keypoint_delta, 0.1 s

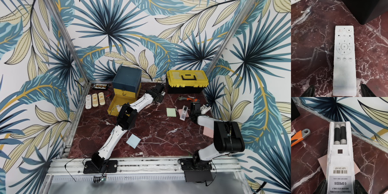R 480 824 470, 64 59 49, 61 -1 -79, 40. L 151 841 632, 28 78 56, 88 2 -47, 62. Camera 901, 4 80 60, 100 -5 0

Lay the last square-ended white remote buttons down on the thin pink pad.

R500500500524500469476500531 L503507501509499494503501502
